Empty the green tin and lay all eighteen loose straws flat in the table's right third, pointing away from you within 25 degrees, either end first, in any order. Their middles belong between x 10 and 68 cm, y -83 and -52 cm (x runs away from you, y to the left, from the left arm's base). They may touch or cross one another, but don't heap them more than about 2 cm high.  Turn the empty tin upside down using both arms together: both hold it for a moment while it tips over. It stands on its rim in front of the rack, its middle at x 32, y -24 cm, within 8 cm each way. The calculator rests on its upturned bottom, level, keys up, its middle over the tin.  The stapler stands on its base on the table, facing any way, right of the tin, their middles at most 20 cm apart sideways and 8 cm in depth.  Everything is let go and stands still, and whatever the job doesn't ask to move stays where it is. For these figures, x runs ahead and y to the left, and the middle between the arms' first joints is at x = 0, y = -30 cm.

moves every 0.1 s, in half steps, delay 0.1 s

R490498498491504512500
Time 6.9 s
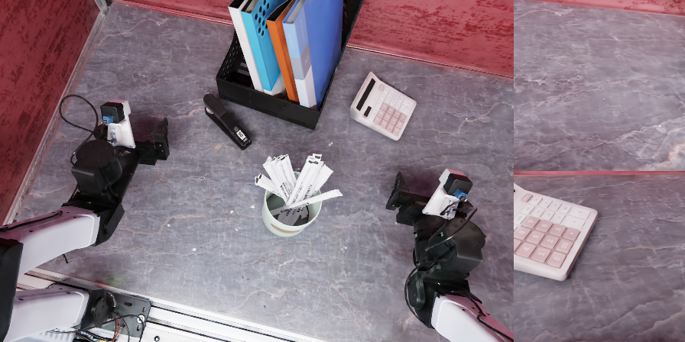C573 R590666296521536591597500478097 L441665330516533593599492486097

R481498493480510524500
R473490493473514535500
R470482497472518539500
R472496487465522541500
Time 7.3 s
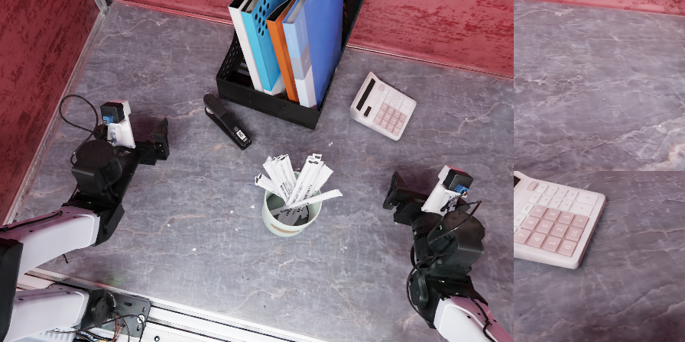C573 R587664296519545588597508475097 L441665330516533593599492486097

R473514477459522544500
R472516473457522543500
R472510473459524544500
R467502474461522544500
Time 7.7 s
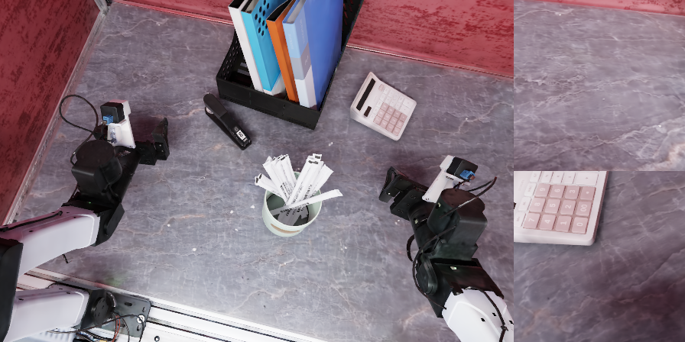C573 R583664296515562577591522465097 L441665330516533593599492486097

R465502473461522544500
R463504473461520544500
R459508474458518545500
R456512471458518545500
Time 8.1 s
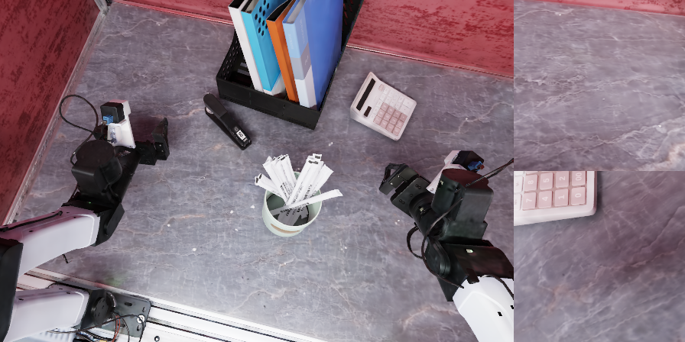C573 R579662294509575565581532451097 L441665330516533593599492486097

R456508471458518547500
R454506470458518545500
R456502471458518545500
R456500471458518545500
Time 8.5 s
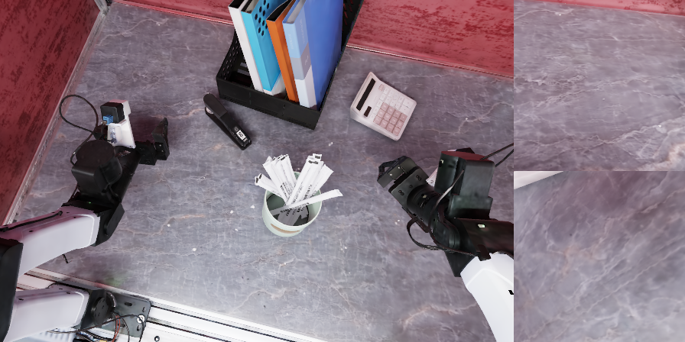C573 R574662293497586551569538439097 L441665330516533593599492486097

R456498469458518545500
R456498469458518545500
R458496469458520545500
R458494469458520547500
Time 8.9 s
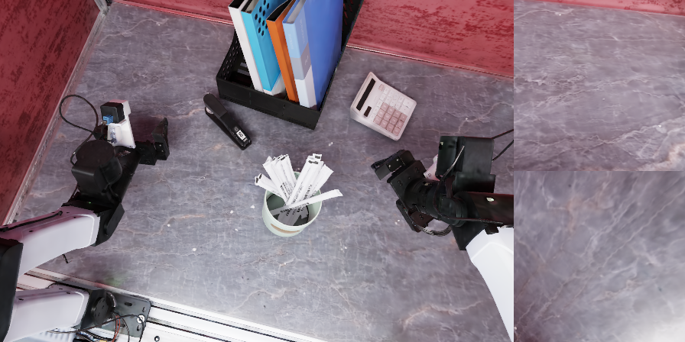C573 R568661291482591537556540427097 L441665330516533593599492486097

R458492469458520547500
R456490469458518547500
R456488469458518545500
R454486470458518545500
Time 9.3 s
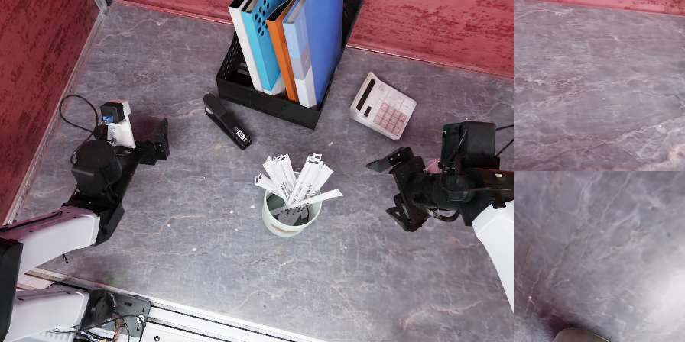C573 R564661290466591524541537416097 L441665330516533593599492486097

R454486470458518547500
R454484470458518547500
R454484470458518547500
R453480472458518547500
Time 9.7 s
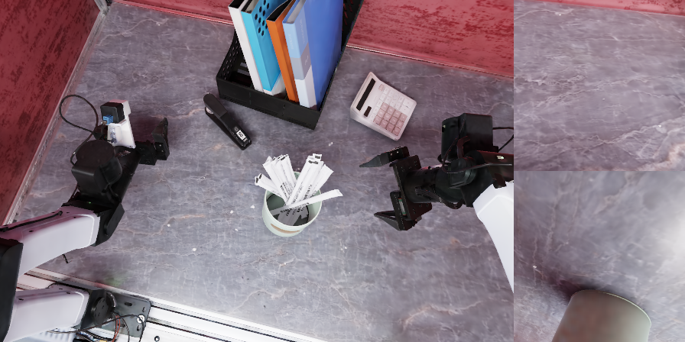C573 R558660288450586513527530408097 L441665330516533593599492486097

R453478474457520549500
R457476475460518548500
R460476476463516543500
R464476479466514537500
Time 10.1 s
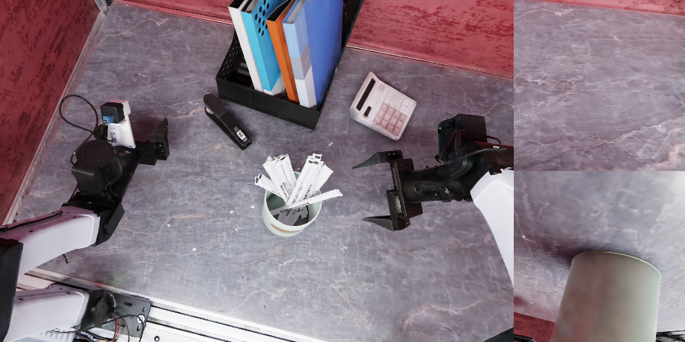C573 R553660286434575505514519403097 L441665330516533593599492486097

R465474481469514536500
R469476482469514534500
R471476483469514534500
R475480484471510528500
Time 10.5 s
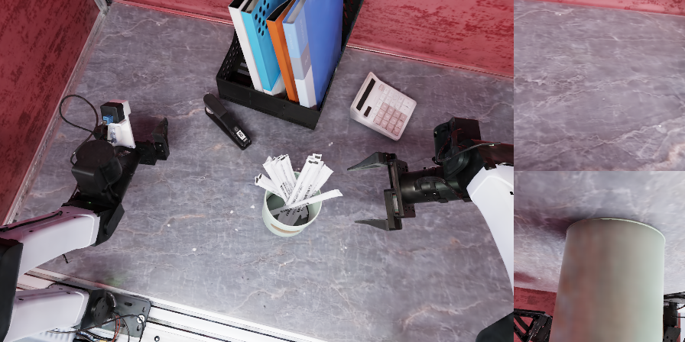C573 R550658285425566502507510401097 L441665330516533593599492486097

R481482485476508521500
R485484486480506516500
R488484489485504513500
R491486487485504511500
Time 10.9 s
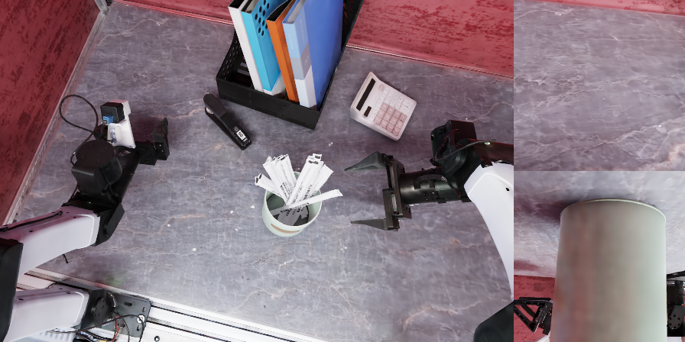C573 R548657285421561500504505400097 L441665330516533593599492486097

R493486488486502509500
R493488488486502509500
R494490490488502507500
R496492491491502504500
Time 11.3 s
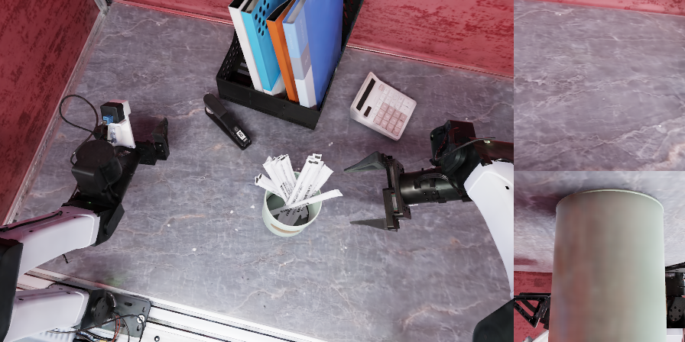C573 R547656284419559499503502400097 L441665330516533593599492486097

R498494493
R500496498
hold
hold
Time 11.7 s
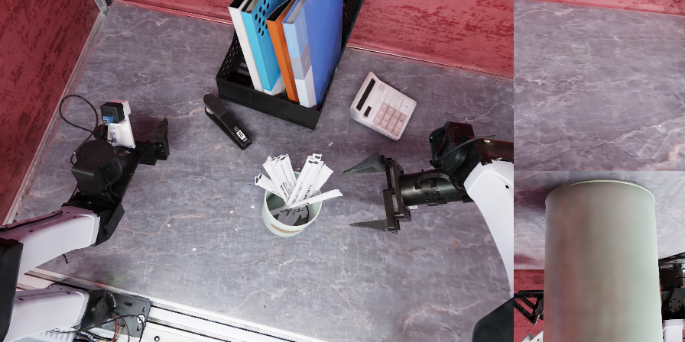C573 R547656283418557497502499400097 L441665330516533593599492486097

hold
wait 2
R474516498
R447530498
R439536496
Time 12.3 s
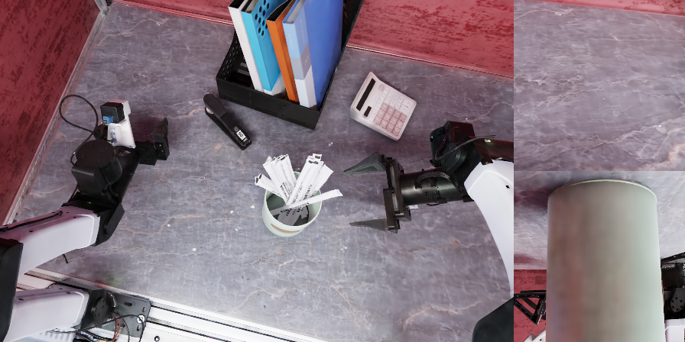C573 R546657283418557497501497400097 L441665330516533593599492486097

R430522500506500499500
R436506509512502501500
R442496511514504501500
R452494511512502501500
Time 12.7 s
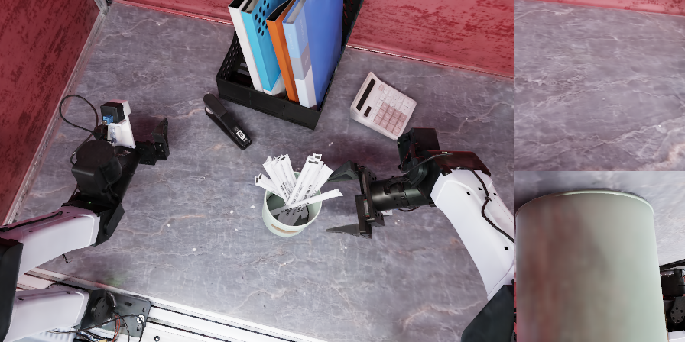C573 R536663281418558494503494400097 L441665330516533593599492486097

R459492509512502501500
R465490510510502500500
R468490505510502500500
R472488504510502500500
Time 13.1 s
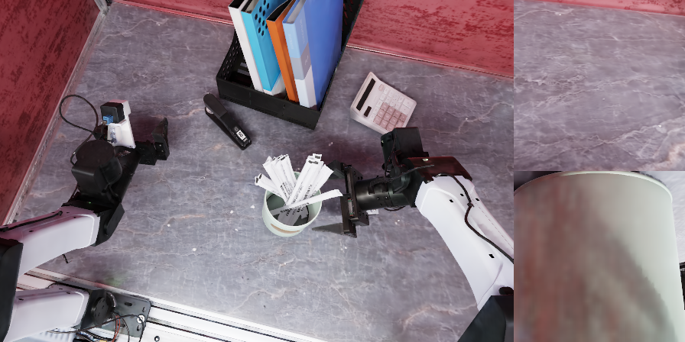C573 R530663282419558495502495400097 L441665330516533593599492486097

R479488501510500500500
R481488502510500500500
R479488501510500500500
R475488500510498500500
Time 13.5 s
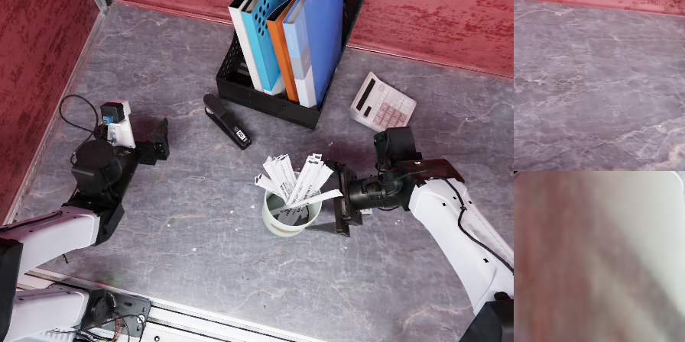C573 R527663283418558496501495400097 L441665330516533593599492486097

R477488501510498500500
R483488502510498500500
R491488502510500500500
R493488502510500500500
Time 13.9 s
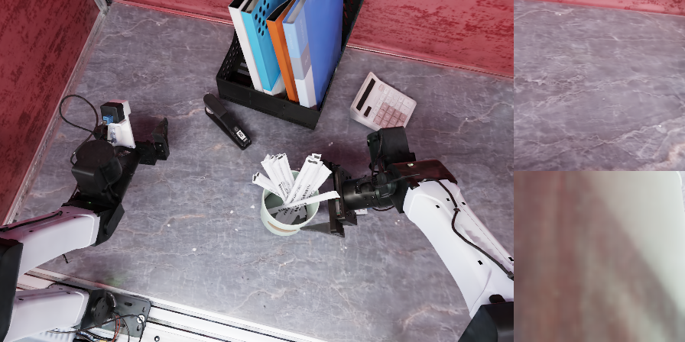C573 R525663282418558496501494400097 L441665330516533593599492486097

R494488501512498501500
R494488501512498501500
R496488501510498500500
R496494501506498499500
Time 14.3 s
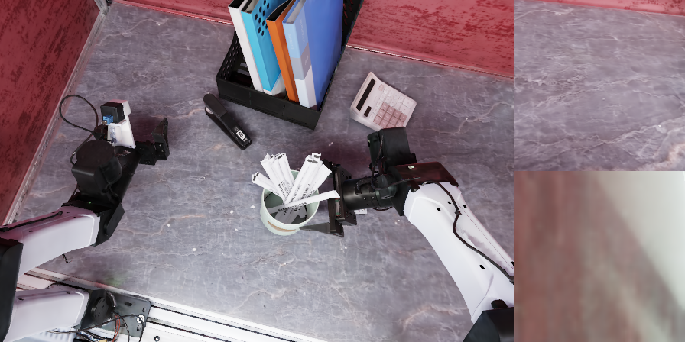C573 R524662283418557497501497400097 L441665330516533593599492486097

hold
hold
hold
hold
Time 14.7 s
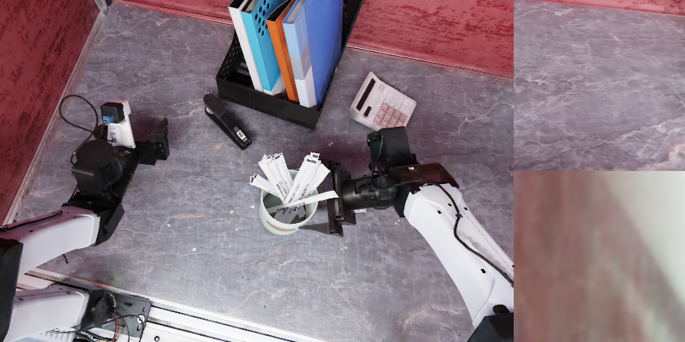C573 R524662283418557498502499400097 L441665330516533593599492486097

hold
R502502499500500500478
R502502499500500500478
R502502499500500500480
R502502499500500500480
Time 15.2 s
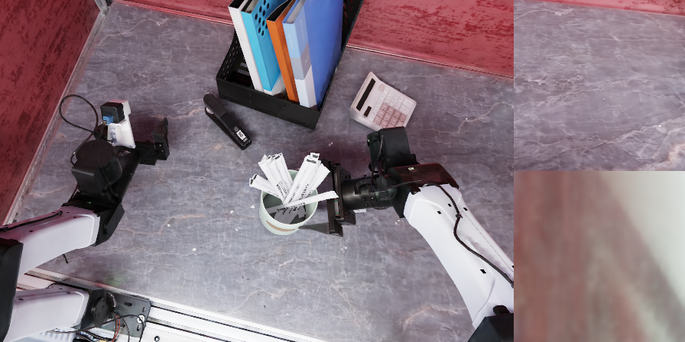C573 R524662283418557498502499400096 L441665330516533593599492486097

R502502499500500500480
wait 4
R502472500 L500500500500500500473
R502442500 L500500500500500500473
R500438500 L500500500500500500485
R503414505507496496490
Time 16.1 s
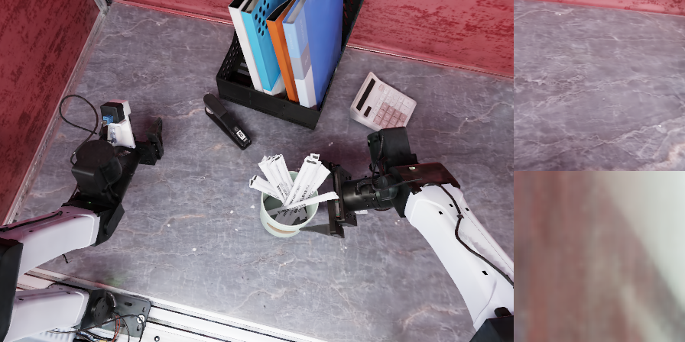C573 R524660282419558497502497400096 L441665330516533593599492486071

R505400505514490491490
R505412503513490491490
R515434497518484484490
R526458488518478478490
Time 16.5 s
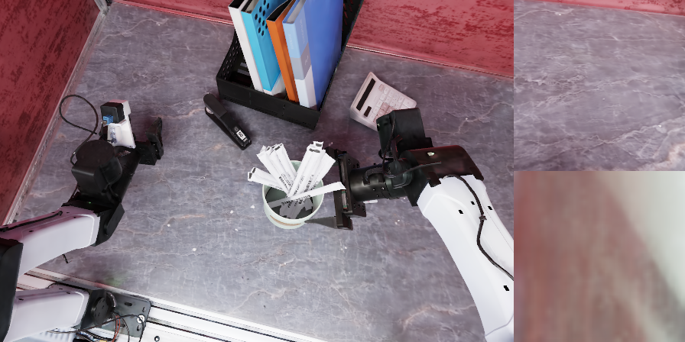C573 R525649284422562498505503400096 L441665330516533593599492486071

R544470490522472470490
R555472493526470467490
R572482493527468465490
R586492492525468463490
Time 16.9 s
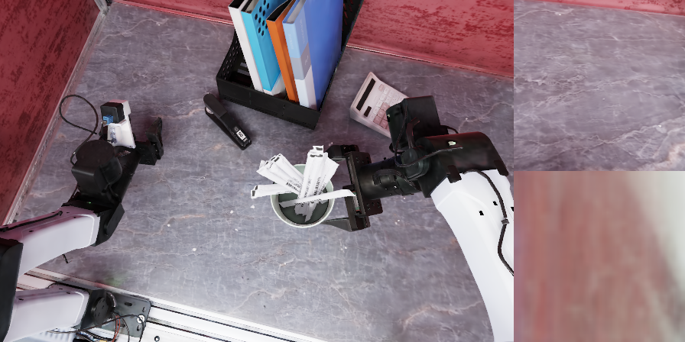C573 R530644283431572497519514403096 L441665330516533593599492486071

R595494492525468465490
R598492493525466465490
R574492493519474474490
R574490493521474474490
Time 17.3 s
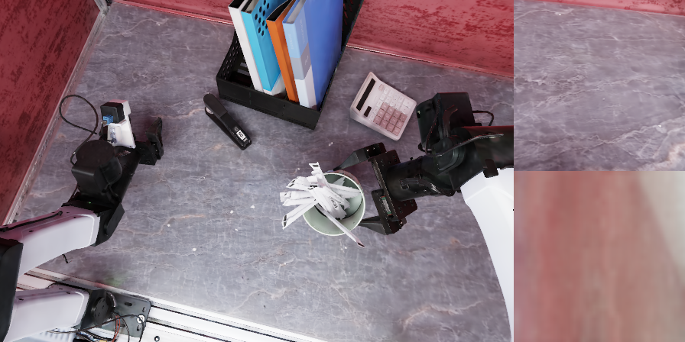C573 R544644282445583498534520408096 L441665330516533593599492486071

R578490494521474474490
R573486495520476476490
R581482495523476475490 L504486499489498495500
R587478496527474474490 L511472498478496489500
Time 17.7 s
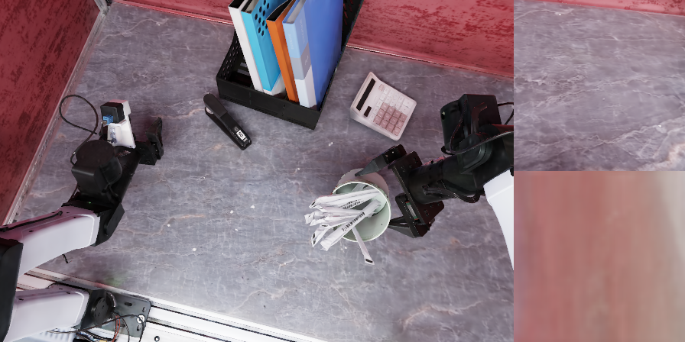C573 R556646281455589498546522414096 L441665330516534593599492486071

R581478497525474475490 L512460501477496486500
R585482496525474475490 L525456500473494485500
R587488496523474473490 L529480491460494486500
R581490497523476475490 L530496485458494488500
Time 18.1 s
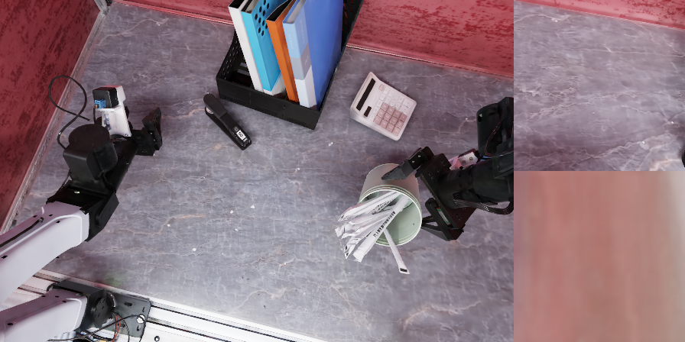C573 R569645280465594504558525422096 L444656332517539590598485488071

R585494498523474473490 L535490484457490490500
R590498501525472471490 L542488479455486489500
R581498505525474473490 L540486481461486493500
R587498506525474471490 L546484480460482495500
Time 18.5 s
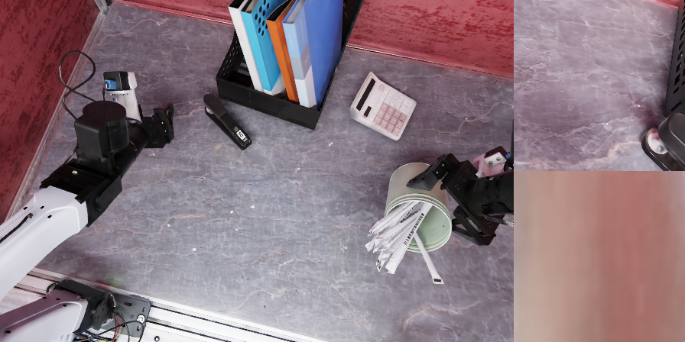C573 R581646278474596509568524431096 L452652331519553582597477493071

R588498509528472468490 L550494479453478497500
R578496510525474471490 L546502478457480500500
R575496512527474472490 L548502479458478502500
R574496516528474470490 L547504474458474504500
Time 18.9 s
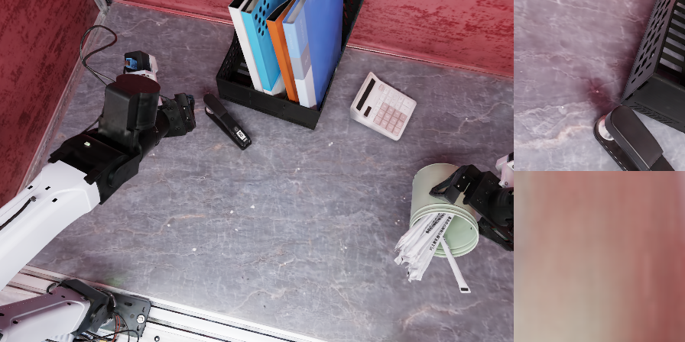C573 R593648277484598514578522441096 L463647331518565574596473501071

R570498517528476470490 L549504477461476507500
R571496519528476468490 L553500476463474510500
R569496521530476468490 L548502472462472511500
R565494522530476468490 L543504475466472514500
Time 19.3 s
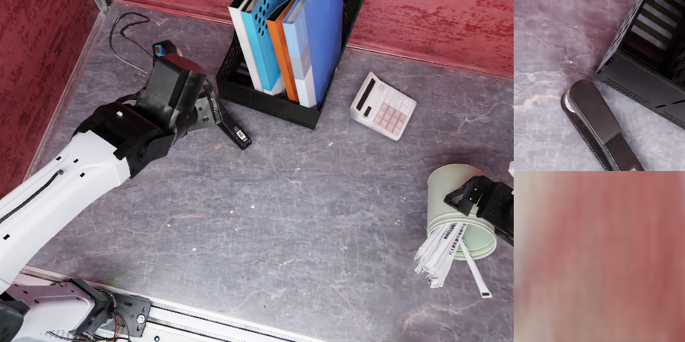C573 R601651275491597521586518452096 L476645330513577563596474513071

R558492524530478470490 L533508473467472517500
R549490528528480470490 L519512472471474520500
R542488529527482474490 L510512474474476521500
R539486528525484475490 L502510474478478522500
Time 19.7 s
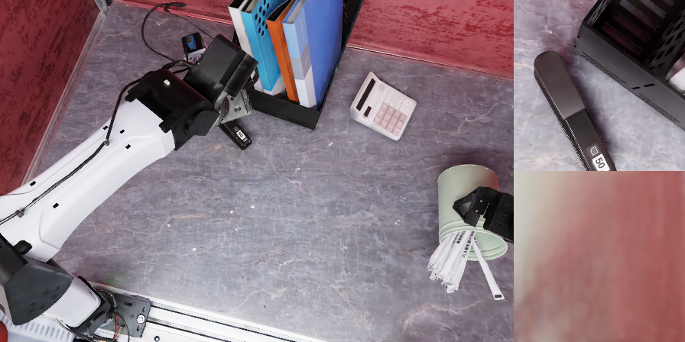C573 R607654275498596529592513462096 L486644329505585553595479524071

R539482528524488477490 L497508477481482520500
R530478528521492482490 L490508481486486517500
R528480527521492480490 L488510483487486520500
R528482527524490479490 L488510483487484521500
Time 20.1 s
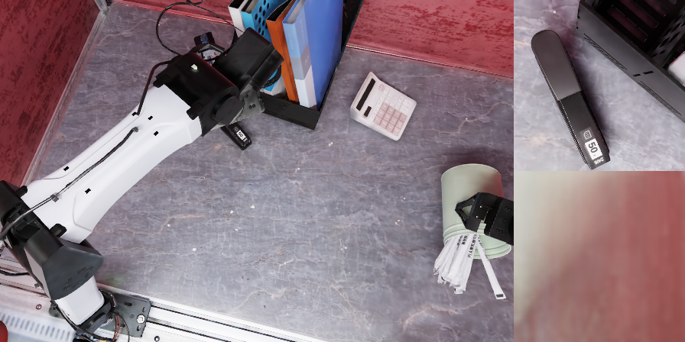C573 R610655275502594534594510469096 L489644328498588547594485532071

R527486523524488477490 L497510485486484523500
R531484526526488477490 L496510483484484525500
R530480530526490477490 L491512479484484525500
R527476531523492481490 L480510479489488522500
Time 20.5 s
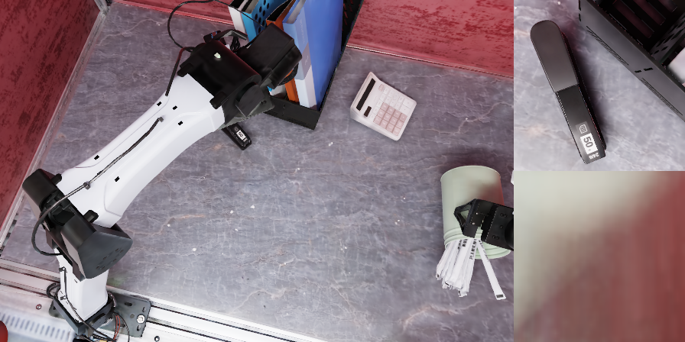C573 R611657274505592538597505474096 L493645329492590543592490537071

R523472532520496484490 L471508476491490520500
R521468532517498488490 L470506478494494517500
R520470527517500490490 L477504486495496513500
R519470525514500491490 L480502489497496512500
